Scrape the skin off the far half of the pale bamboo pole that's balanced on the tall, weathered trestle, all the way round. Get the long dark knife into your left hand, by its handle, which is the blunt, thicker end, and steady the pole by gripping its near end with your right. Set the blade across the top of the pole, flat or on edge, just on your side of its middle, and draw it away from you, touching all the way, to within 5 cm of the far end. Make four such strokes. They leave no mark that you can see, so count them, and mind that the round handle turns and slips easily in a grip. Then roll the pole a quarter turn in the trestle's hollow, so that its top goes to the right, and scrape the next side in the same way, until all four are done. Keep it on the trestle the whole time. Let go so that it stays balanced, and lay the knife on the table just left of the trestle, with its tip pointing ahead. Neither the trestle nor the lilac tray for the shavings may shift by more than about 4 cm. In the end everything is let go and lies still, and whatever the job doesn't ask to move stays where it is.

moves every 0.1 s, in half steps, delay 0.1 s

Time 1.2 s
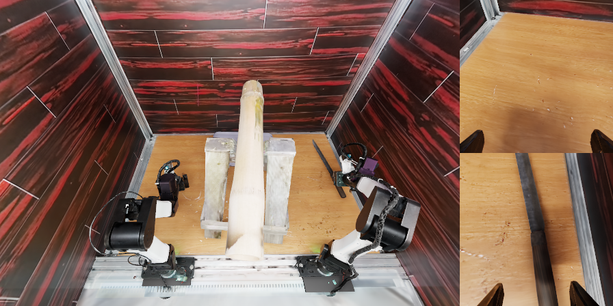C551 R636700371516579559599485494054 L425704375478545587597506522090

R525524424449468515500
R494520441466474514500
R481514462477482513500
R476508477488488511500
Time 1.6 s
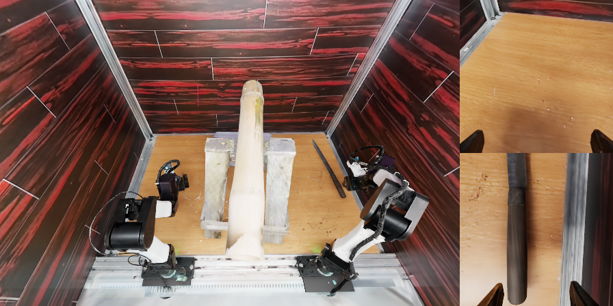C551 R644702363508590542599488507054 L425704375478545587597506522090

R482502490493492508500
R487500496496494507500
R489498496496496507500
R492498499498496506500
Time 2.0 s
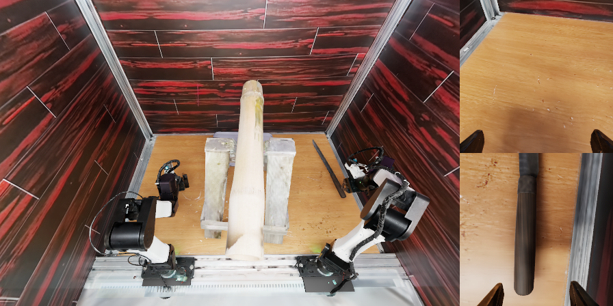C551 R642703361505592539599490511054 L425704375478545587597506522090

R494500500
R496502499
hold
hold
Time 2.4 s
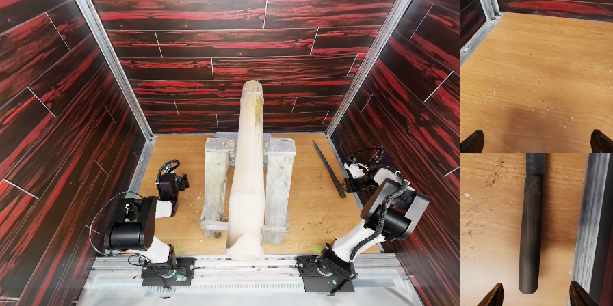C551 R641703361502592539599492513054 L425704375478545587597506522090

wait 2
R498512506500504500500
R494526511500506500500
R488544517501510498500
R481560519500514500500
R481566519498514499500
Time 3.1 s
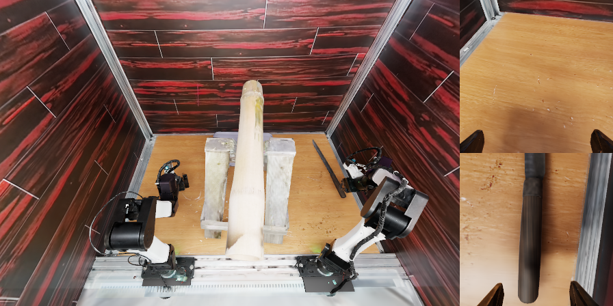C551 R640706362502592539599493511054 L425704375478545587597506522090

R493564521499512497500
R504552518502512494500
R508544515502510494500
R505532510502508494500
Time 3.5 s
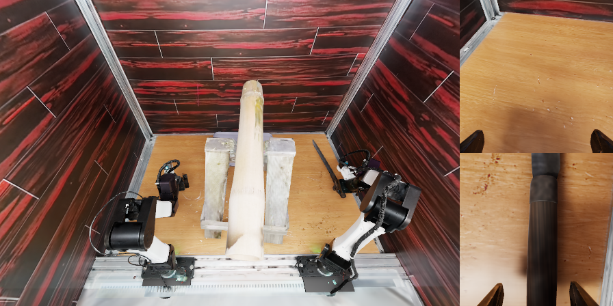C551 R638715365502592538600495508054 L425704375478545587597506522090

R503524509499506496500
R501518503499504496500
R500516500499504497500
R501512498499504497500
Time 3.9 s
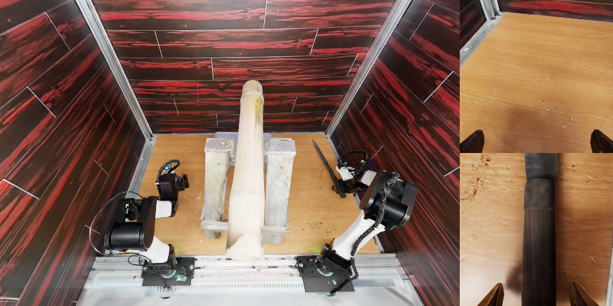C551 R639717367503592539600494507054 L425704375478545587597506522090

R499512496497504497500
R497512495497504497500
R497510495497504497500
R497510495
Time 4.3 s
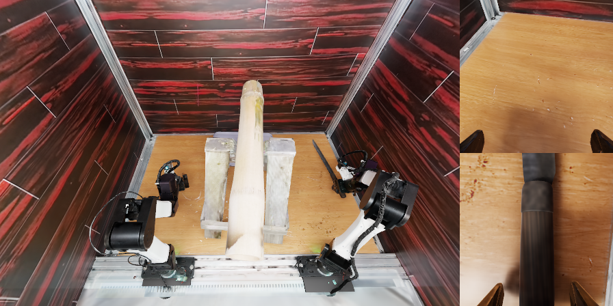C551 R639718367504592539599493507054 L425704375478545587597506522090

R497508495
R501504496
hold
hold
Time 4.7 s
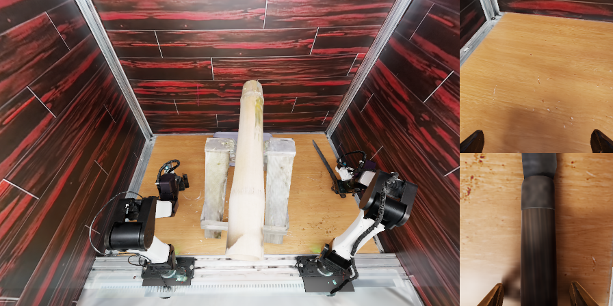C551 R639718367505592538600492506054 L425704375478545587597506522090

hold
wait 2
R499502497500500500460
R499502497500500500460
R501502498500500500465
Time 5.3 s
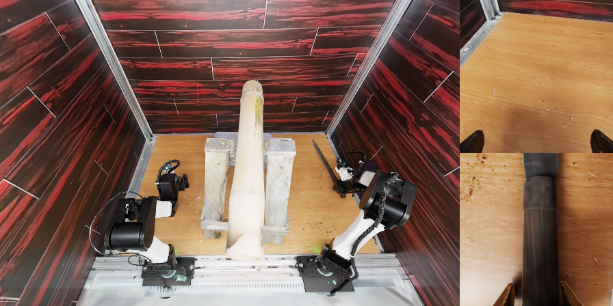C551 R638719367504592539600493506029 L425704375478545587597506522090

R501502498498500499476
R501500498500500500476
R501502498500500500476
R485480493504498501490
R473460487510494501490
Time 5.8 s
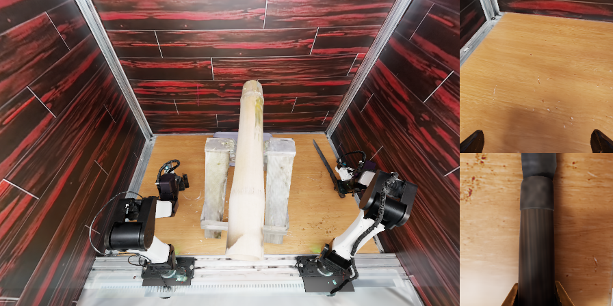C551 R638719367505592539600493506024 L425704375478545587597506522090

R446420480523490506490
R424380481535484508490
R412344498552480509490
R409320520566476509490
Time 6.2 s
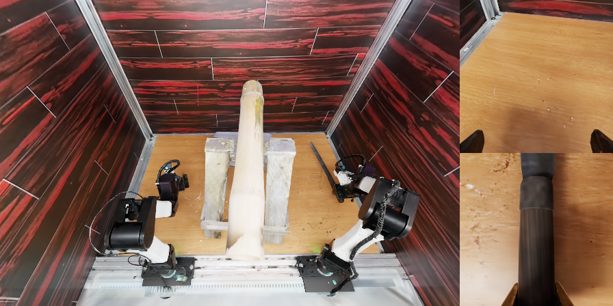C551 R631713359503591541600494507024 L425704375478545587597506522090

R408316531572476511490
R406322528570476517490
R408324529567476520490
R410322529566476522490
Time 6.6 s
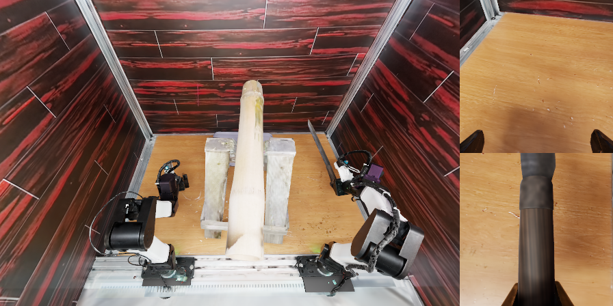C551 R619691360497575566599493513024 L425704375478545587597506522090

R414314531566476522490
R417306529566476522490
R423294529566476522490 L504474506508506496464
R427278531567474520490 L511450512515512492464
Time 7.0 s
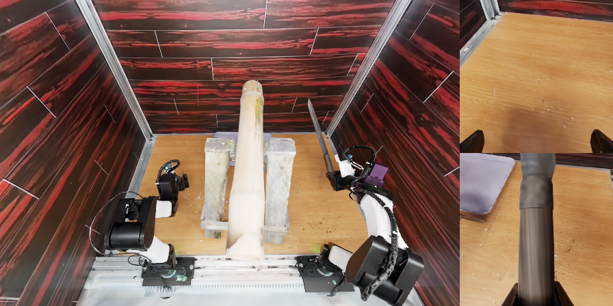C551 R608674362485559580598500519024 L425704375478545587597506522081

R430262527570474519490 L519398519532522487481
R429256518568472516490 L527352526544530483500
R427256505566470518490 L535322526551538481500
R427258497564470517490 L542312525553542480500
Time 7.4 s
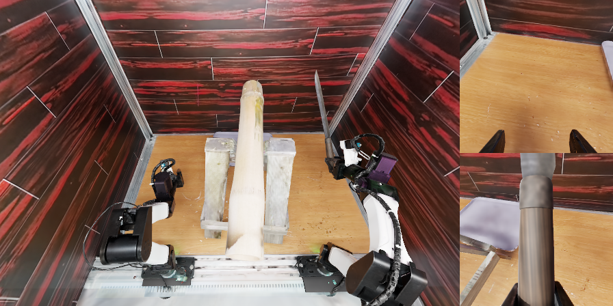C551 R600651367473539588596507526024 L427692378488533594599498513054

R425262486560468516490 L549316512551546479500
R423264477558466515490 L554324503547548478500
R421266465556464514490 L556322491545550479500
R418272460554462514490 L558314485545550479500
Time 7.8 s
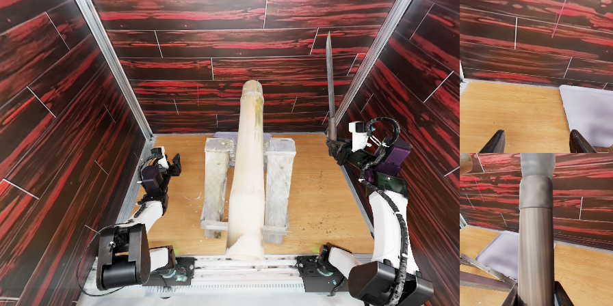C551 R591626369461518590592511538024 L433666383509509599599487492054

R413286452550460514490 L559308473545552479500
R408296446546458513490 L562310466543554478500
R401306436544454513490 L563312456539558479500
R398310426542452512490 L563314449536562480500
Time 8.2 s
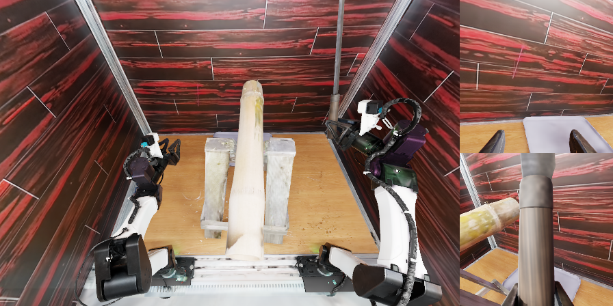C551 R579601368445499583583513555024 L441640383532487594592480466054

R390326419542448512490 L567316438531566483500
R387338416541446511490 L571322431528568486500
R382358417539446511490 L581340426520572490500
R381372421536446512490 L588358426515572494500
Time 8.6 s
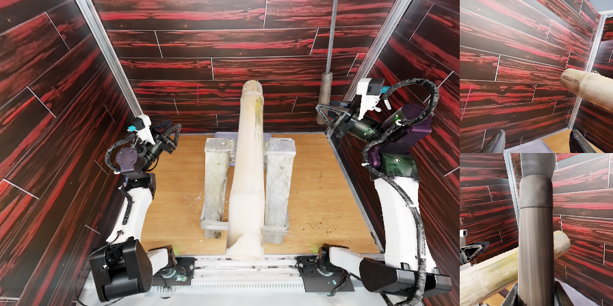C551 R561582362425485565563512576024 L451612377556467576575481436054

R376396423535448514490 L598376419510572501500
R373412426532450517490 L609384412511572506500
R370430428530454518490 L612394404513568506500
R375438433527462520490 L612402402513564504500
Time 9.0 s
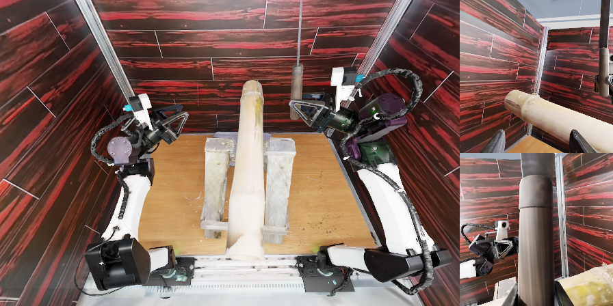C551 R536575356409478536534510593024 L467590366579461548548489413054

R381450433527470521490 L609414401514560502500
R387456433526474523490 L606418402515556501500
R414458440524484523490 L584434418513546498500
R440460451525492521490 L564448435509536497500
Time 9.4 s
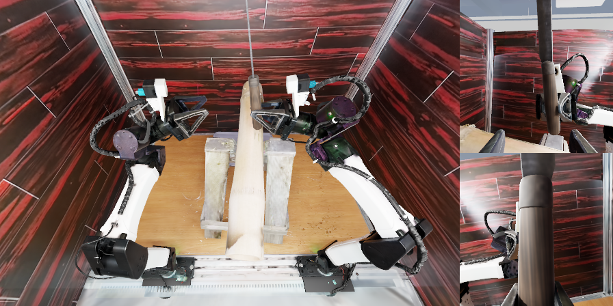C551 R510577348404474513510511599024 L487575351590459514516500401054

R481456468523502518490 L532472466501518496500
R506450481522508518490 L515486488497508497500
R521448486520510517490 L504494499
R522448484520508515490 L501494503
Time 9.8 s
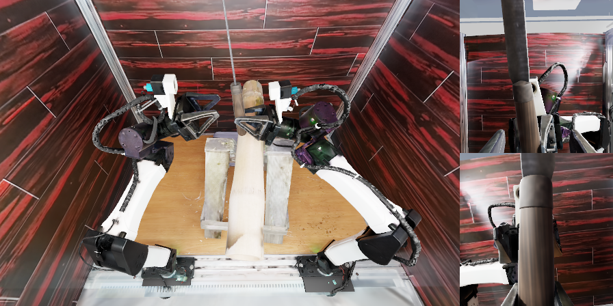C551 R503578345405471508505510599024 L494570344590457502505505400054

R521452482518506515490 L501494503
R521452482519506513490 L501494503
R521456482517506512490 L499494502
R518462483511504510490 L499494502
